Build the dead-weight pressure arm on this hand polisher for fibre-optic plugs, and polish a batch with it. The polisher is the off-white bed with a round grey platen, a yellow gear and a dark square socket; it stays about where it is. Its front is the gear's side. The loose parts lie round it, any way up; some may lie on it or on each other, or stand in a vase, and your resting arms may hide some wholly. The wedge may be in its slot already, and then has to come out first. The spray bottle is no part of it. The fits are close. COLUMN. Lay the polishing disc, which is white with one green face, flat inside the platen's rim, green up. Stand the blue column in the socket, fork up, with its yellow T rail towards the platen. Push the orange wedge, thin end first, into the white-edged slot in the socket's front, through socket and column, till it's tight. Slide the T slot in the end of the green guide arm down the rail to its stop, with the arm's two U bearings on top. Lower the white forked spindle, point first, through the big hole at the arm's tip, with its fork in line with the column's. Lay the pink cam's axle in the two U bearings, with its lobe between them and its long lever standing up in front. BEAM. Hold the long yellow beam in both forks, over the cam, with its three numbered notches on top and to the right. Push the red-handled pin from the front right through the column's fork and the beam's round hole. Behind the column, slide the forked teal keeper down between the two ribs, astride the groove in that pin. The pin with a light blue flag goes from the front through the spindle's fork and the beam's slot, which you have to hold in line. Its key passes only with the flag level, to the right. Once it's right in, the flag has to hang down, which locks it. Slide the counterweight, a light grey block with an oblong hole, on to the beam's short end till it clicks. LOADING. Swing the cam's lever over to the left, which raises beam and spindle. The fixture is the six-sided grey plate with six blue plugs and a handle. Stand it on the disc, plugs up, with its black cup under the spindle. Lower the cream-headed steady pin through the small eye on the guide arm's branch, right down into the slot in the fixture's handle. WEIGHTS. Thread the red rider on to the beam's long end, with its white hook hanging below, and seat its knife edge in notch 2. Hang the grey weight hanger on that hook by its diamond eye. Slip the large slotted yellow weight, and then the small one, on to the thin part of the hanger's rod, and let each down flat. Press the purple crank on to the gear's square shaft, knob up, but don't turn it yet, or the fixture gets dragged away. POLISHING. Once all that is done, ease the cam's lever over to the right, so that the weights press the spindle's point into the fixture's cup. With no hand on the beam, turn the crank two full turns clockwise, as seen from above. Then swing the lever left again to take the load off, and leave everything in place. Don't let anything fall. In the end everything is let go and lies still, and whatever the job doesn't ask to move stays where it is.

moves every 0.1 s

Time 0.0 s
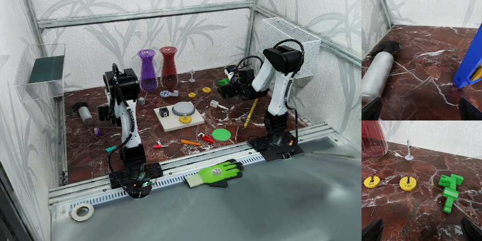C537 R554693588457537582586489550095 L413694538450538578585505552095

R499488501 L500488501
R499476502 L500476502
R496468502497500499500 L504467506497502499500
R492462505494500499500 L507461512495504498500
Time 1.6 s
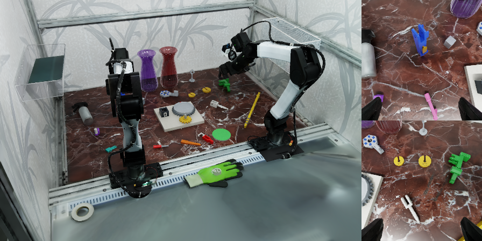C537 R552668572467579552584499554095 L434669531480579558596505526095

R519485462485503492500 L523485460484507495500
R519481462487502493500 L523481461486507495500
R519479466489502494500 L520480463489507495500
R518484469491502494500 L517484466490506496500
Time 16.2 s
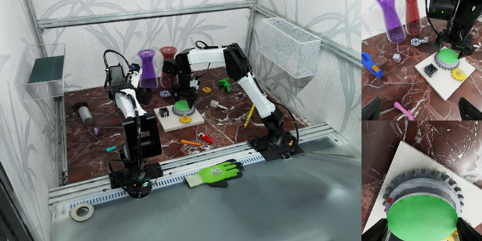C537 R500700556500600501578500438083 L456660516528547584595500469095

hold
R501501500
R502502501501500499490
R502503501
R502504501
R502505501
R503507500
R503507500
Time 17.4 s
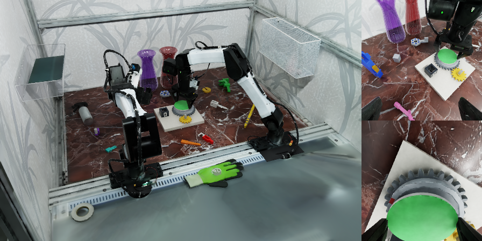C537 R500701556499600501578501438083 L456660516528547584595500469095

R504504499
R502502501
R501500501
hold
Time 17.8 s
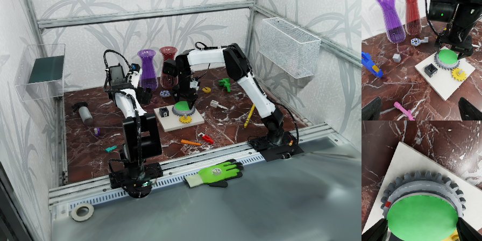C537 R500702556500600501578500438083 L456660516528547584595500469095

hold
hold
hold
R501500499499499499514 L493495508497500503460
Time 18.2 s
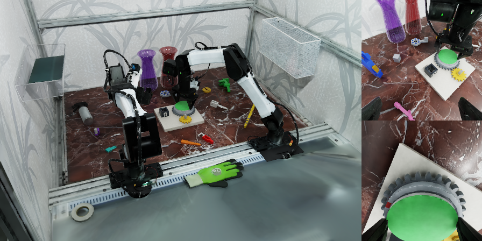C537 R500702556501600502578500438083 L456660516528548583595500469085

R500500499499499499512 L487491516493501505460
R500497499500500500511 L479486527491503508470
R499491500 L474484532490505511491
R499488500 L478488525491505510495
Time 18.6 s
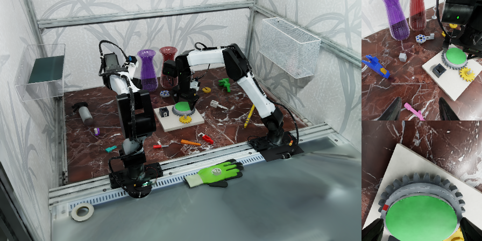C537 R501703556502600501578499438093 L449657526526558577594501467047

R499486500 L479492523491507510500
R499485500 L478496523490508510500
R499484500 L478499523490507509500
R503473504501496504500 L477506523489508508500
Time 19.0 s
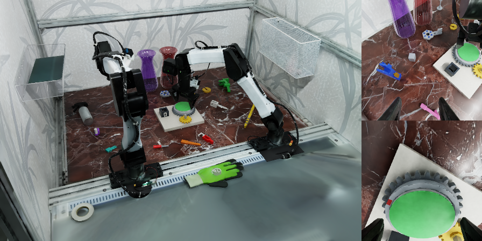C537 R500700556501600501578500438093 L441656535526567569592505461047

R508464507501492507500 L477509522489509508500
R511457509501490509500 L477510523489509507500
R515451510502487512500 L477515522489510506500
R517451508502485514500 L477519520488510506500
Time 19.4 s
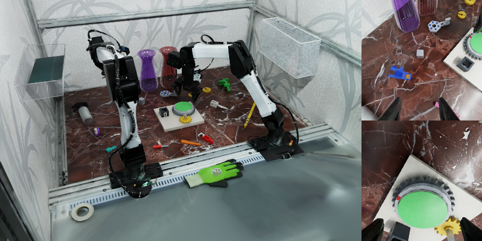C537 R503694559497600502581504442093 L434659544526575561589506454047

R516458505502483514500 L477519518489510505500
R514462506504482515500 L478524517489511504500
R512464506505481515500 L479527514489511503500
R511464505506482516500 L481528513489511503500
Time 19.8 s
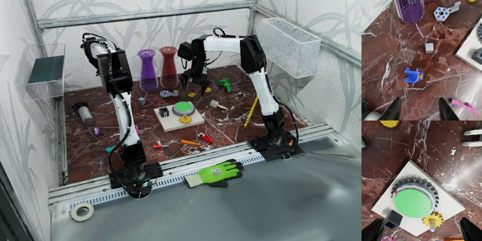C537 R512685562488599502588512454093 L424667553527582550584505445047

R510463506508481516500 L488533512490510502500
R511463505510481517500 L495537512491510501500
R510465504510482516500 L500536510492509500500
R513463504512480517500 L503523507495507500500
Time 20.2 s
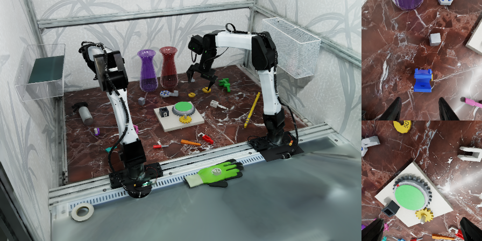C537 R518678563477597505592523468093 L420679557530586541579502439047

R515462504514478518500 L504510502497504500500
R519462502517477518500 L505500500499503500500
R519461502519476518500 L506498500
R516462500522475517500 L506498500
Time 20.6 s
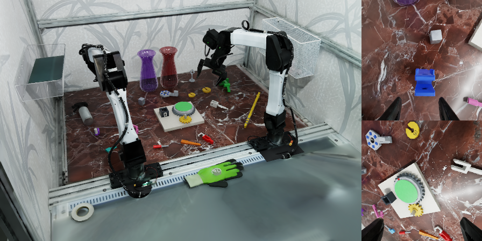C537 R528671564465593511592536487093 L420681557530587540579501438047

R515464500523475517500 L506497500
R515468498524475515500 L505498500
R515469498525476515500 L503499500
R513470497527476514500 L502501499
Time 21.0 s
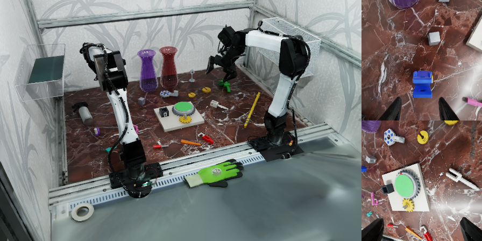C537 R537666562454587519589545511093 L421679558530587539578502437047

R512471495528477513500 L501502499
R511472495529477512500 L501502499
R511473495530478511500 L501502500
R510475495530479509500 L500502501
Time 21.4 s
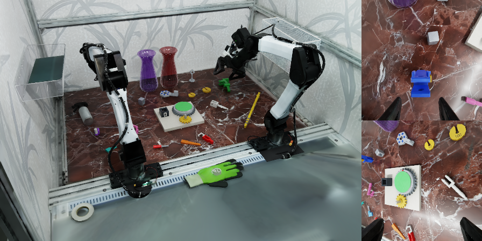C537 R545663559445579528582545535093 L421680557530587539578501437047

R509476494531479508500 L500502501
R508478493532479507500
R508479493532480507500
R507481492533480506500
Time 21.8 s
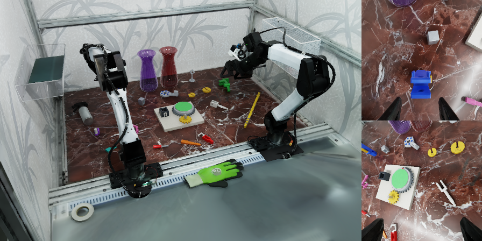C537 R550662557439571535576538553093 L421680557531587538578500437047

R506481493533481505500
R500481495527484505500
R498481496526486504500
R498482497524486504500
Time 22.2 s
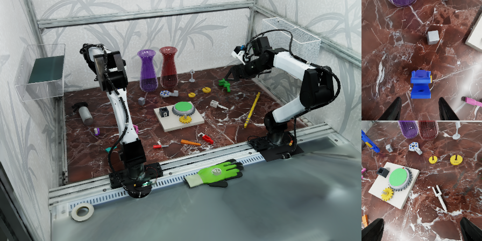C537 R554662554434563542568524569093 L421680557531587538578500437047

R500484496524488503500
R498483497520490504500
R496483497520490503500
R497484497520490503500
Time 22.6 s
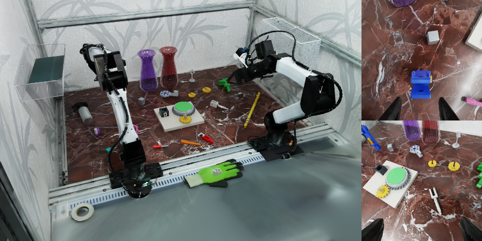C537 R556662552433558546564514576093 L421680557531587538578500437047

R499486497521490503500
R500486496521490503500
R497484497517491503500
R494482498514492503500
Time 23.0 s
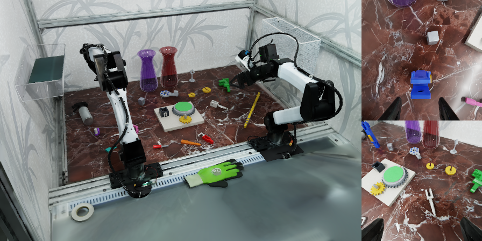C537 R558663551431553549561505579093 L421680557531587538577500437047

R493482499512493504500
R493483500510494504500
R493483499509494504500
R494484499509495504500
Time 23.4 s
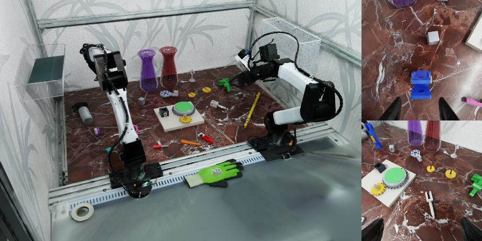C537 R557661551430551549559503581093 L421680557531587538577500437047

R495486500507496504500
R497491500505497503500
R498495500502499502500
hold
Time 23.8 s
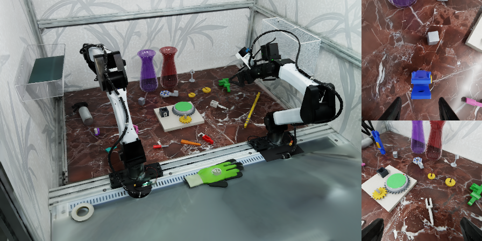C537 R556658551426546550556499583093 L421680557531587538577500437047

hold
R500502500
R500503500
R500502500
R500502500
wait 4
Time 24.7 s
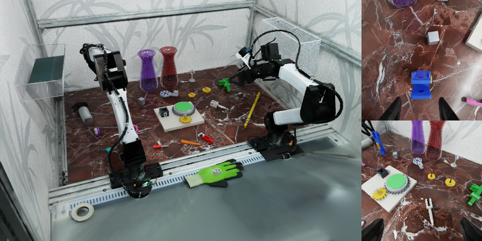C537 R556658551426545550556500583093 L421680557531587538577500437047

L502504502
L504509504
L506513506
L507518505499499499500
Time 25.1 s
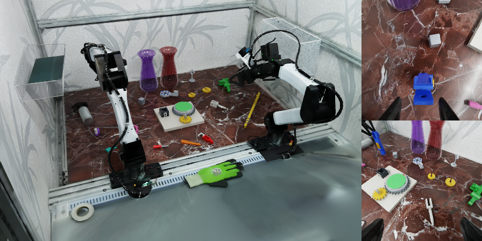C537 R556658551427546550557500582093 L422681559530586540577503436047

L505518502
L504517501498498498500
L504516502498498498500
L504516500498499498500
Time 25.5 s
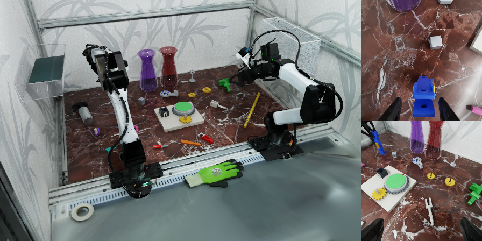C537 R557658551427546551557500582093 L422682560530586541577503437047

L505517500497499498500
L505518500497499498500
L505517500497499498500
L505519500497499498500
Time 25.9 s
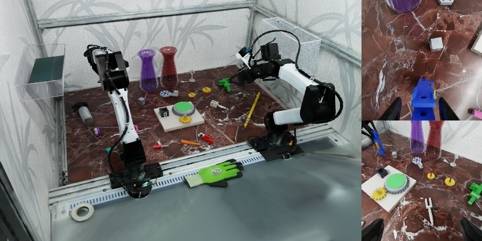C537 R557658551427546551557500582093 L423684561530586542578503437047

L505520500497499498500
L504519499497499498500
L504517499496499498500
L503515498496499498500
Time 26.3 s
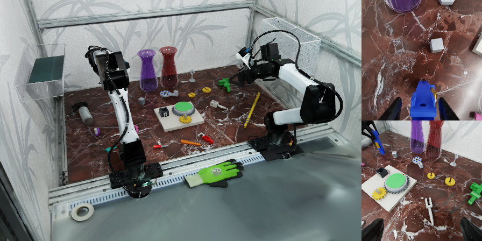C537 R557658551427546550557500582093 L424686562530586542578503437047

L503513497496499498500
L502511497497499499500
L502511497497499499460
L502511497497499499460
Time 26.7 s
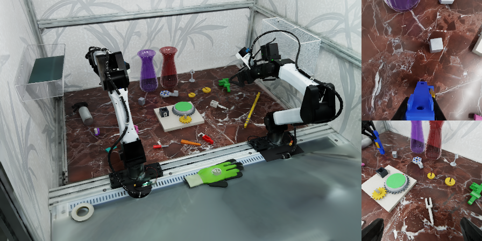C537 R557658551427546550557500582093 L425687562531586541578502438024

L501509497498500499474
L500508498498500500479
L500508498498500500479
L500508498498500501479
